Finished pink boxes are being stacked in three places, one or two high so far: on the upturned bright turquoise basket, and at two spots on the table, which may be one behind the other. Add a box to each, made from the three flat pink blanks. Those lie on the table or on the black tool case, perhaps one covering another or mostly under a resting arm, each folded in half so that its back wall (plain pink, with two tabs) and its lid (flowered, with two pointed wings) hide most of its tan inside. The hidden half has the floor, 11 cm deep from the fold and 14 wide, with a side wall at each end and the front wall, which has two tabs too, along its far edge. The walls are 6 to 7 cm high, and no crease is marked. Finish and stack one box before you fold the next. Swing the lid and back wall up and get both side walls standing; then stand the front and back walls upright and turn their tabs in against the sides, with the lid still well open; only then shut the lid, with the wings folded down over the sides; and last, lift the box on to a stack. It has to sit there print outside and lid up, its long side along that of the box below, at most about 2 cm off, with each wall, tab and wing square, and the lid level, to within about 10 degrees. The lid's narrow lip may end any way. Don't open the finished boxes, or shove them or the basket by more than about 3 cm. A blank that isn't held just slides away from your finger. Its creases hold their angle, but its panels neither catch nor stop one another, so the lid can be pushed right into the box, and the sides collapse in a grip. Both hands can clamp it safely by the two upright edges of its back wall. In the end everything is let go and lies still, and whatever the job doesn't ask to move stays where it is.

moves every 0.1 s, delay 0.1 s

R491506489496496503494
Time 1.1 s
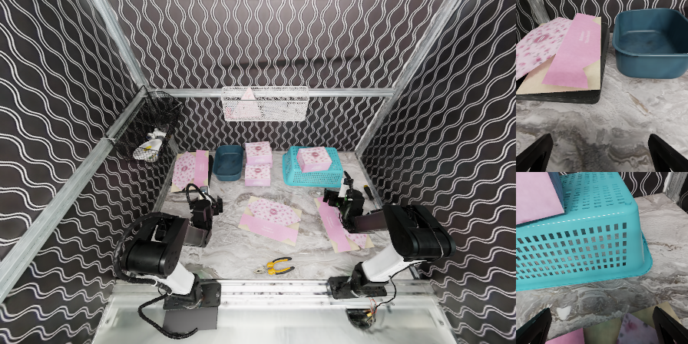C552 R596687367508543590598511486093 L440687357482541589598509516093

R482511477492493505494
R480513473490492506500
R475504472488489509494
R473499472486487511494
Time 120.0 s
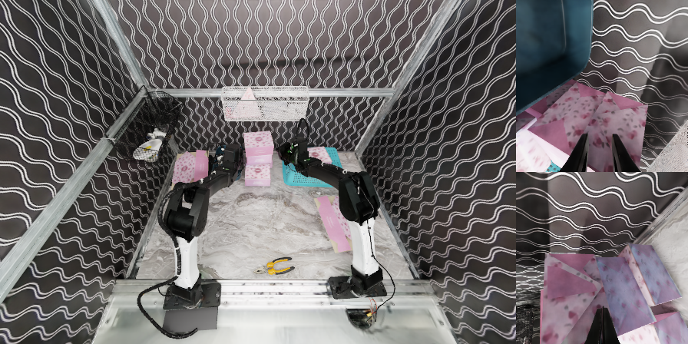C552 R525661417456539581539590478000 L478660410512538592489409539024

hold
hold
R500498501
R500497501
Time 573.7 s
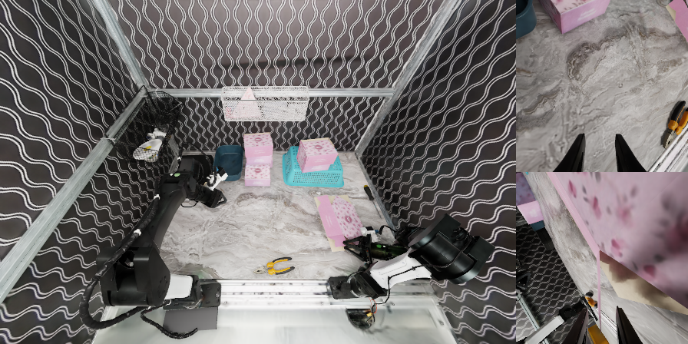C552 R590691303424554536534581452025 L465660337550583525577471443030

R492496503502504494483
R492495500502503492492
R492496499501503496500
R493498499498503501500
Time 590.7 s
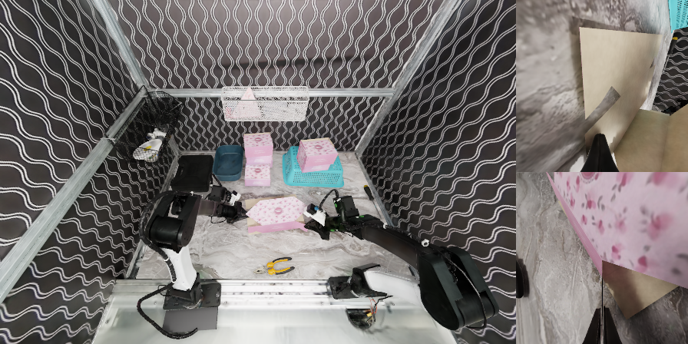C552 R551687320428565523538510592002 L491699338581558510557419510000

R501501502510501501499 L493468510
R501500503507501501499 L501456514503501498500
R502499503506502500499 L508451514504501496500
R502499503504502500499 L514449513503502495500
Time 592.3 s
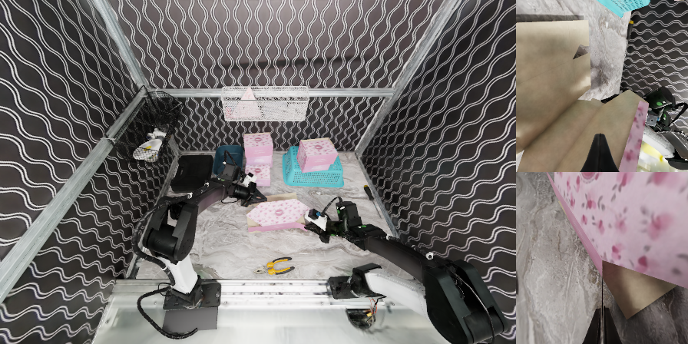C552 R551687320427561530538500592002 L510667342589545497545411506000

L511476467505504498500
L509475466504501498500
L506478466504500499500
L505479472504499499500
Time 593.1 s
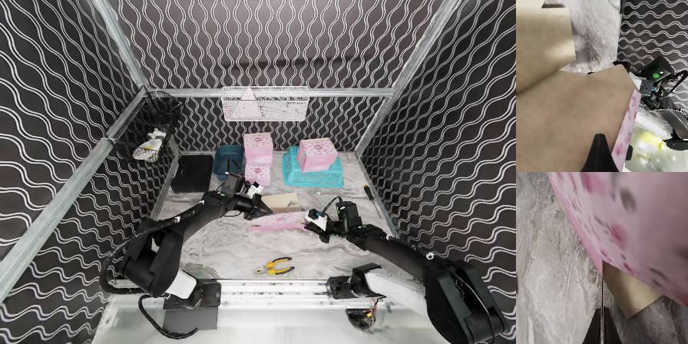C552 R551687320427561530538500592002 L515661323590543492543410503000

R501495497501500492499 L488502536505492508500
R501490495502500484499 L486503544505491510500
R499483495503501480499 L484512544504491513500
R498481497501502478499 L483521540504491515500
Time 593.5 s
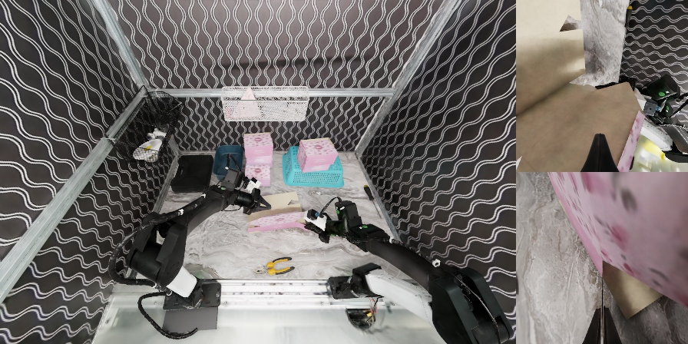C552 R550684320431565532537493593002 L513662332588547497547412505000

R499483497498503479499 L482529538503491517500
R503491497497504484499 L485522528503493514500
R500494498496504489499 L490523520503494517500
R494495499495504493499 L494526513503495519500
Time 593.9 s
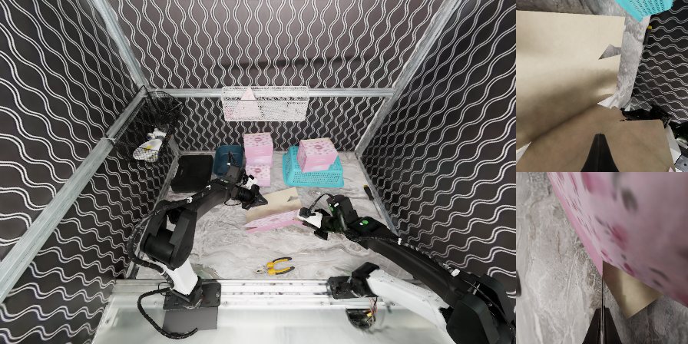C552 R547677320442574534535484593002 L510671341581558502558419510000

R494502502494503502499 L497533511503495522500
R497510503493502512499 L499539509502496524500
R506521502493501520499 L499526507502496519500
R509526501493499525499 L498509508503496513500
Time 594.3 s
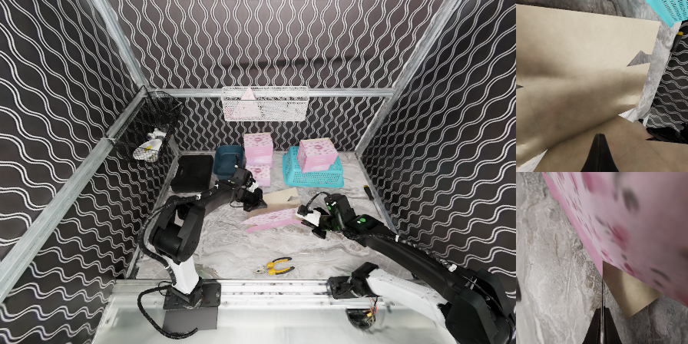C552 R547678321441573534539489592002 L511682341570572503571430512000

R508520500495497527499 L496497509504496508500
R506513499498495528499 L496493510504497505500
R504505500500494529499 L497493509504497504500
R503500501502494530499 L497493508503498503500
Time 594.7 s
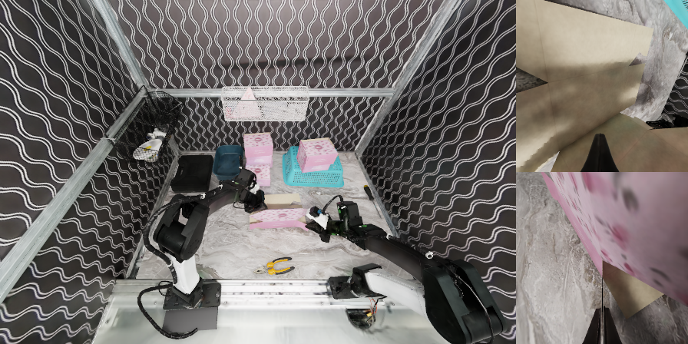C552 R552688321426559532544507589002 L511685341565576504575435513000

R502502498502494521499 L497493508503498503500
R501505495504494513499 L498492508503498503500
R499505493505494498499 L500504505503499502500
R497506490503495488499 L503517500
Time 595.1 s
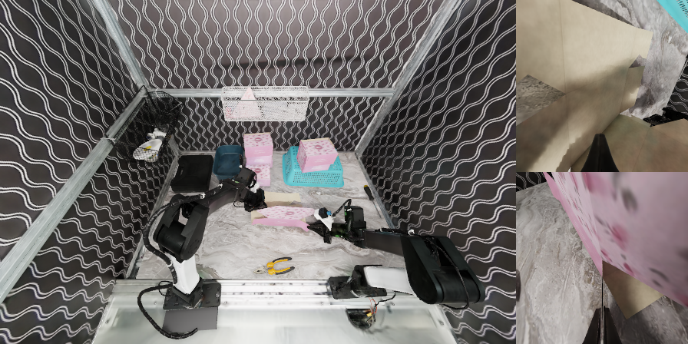C552 R555690322416544531541514590002 L511684343564577506576436513000

R497503491501497482499 L503529497
R497502493498498481499 L502536495
R498502494495499482499 L500537496
R500504495494500486499 L500528499
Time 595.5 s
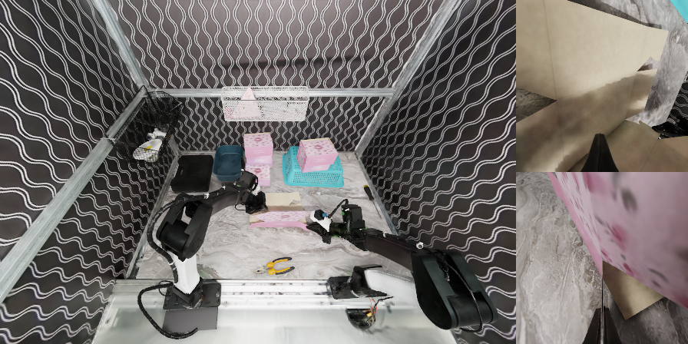C552 R553688321422553532539502592002 L512690342563577506577437512000

R499502496494501490499 L500521499
R498500496494501494499 L500517498
R497498497494501496499 L499518496
R497497498494501497499 L498518495
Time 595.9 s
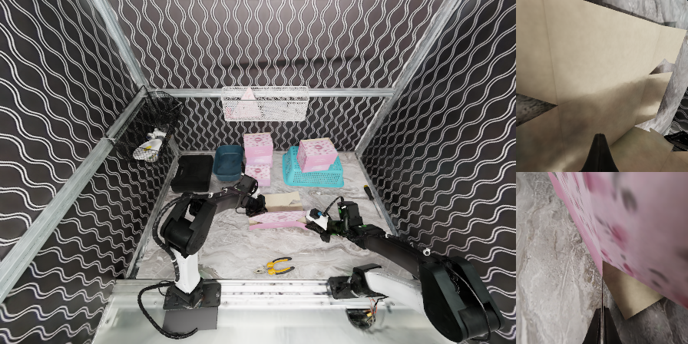C552 R552687321426560531538499592002 L512695342563577507576436512000

R497498498494501498499 L498516496
R498498498495500499499 L498515495
R498499497496500499499 L498516495
R498499497497500500499 L497517494
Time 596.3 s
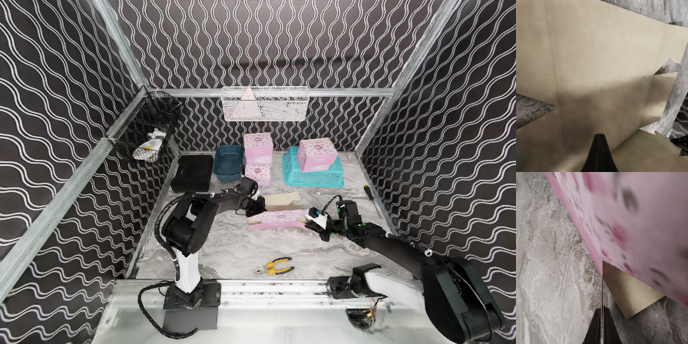C552 R551687322428562531540501592002 L512697341563577507576436511000

R498499498 L497516494
R498499497 L498513495
R498499498 L498510496
R499500498 L498509496
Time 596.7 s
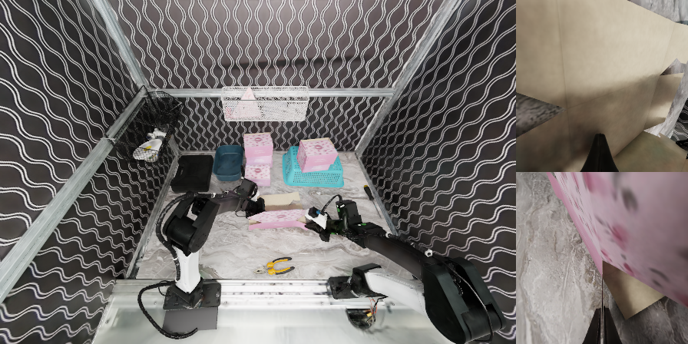C552 R551687321428563530540502592002 L511699341563577507576436511000

L498509496
L498509495
L498508496
L499505497
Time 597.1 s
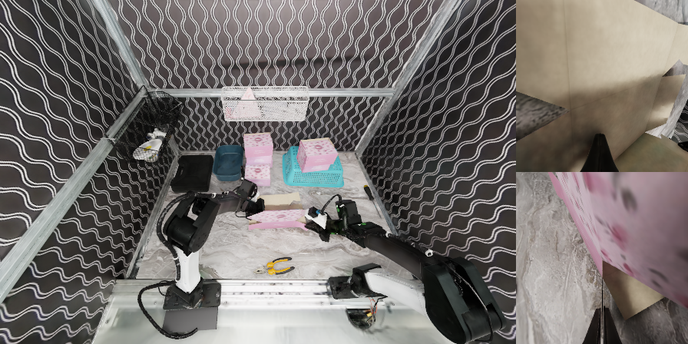C552 R551687321428563529540503592002 L511700340563577507576436511000

L499505497
L499505497
L498504497
L498504497
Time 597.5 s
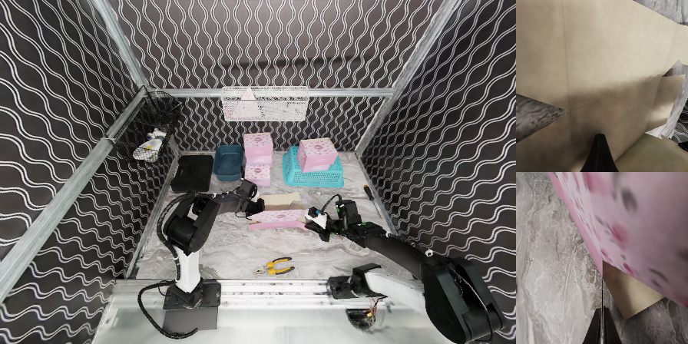C552 R551687321428563529540503592002 L511700341564577508576436511000

R499499500504499500499 L498504497
R499499500508499501499 L498504497
R500499498512499501499 L498504497
R500500497515499501499 L498504497
R500501496513500501499 L498504497
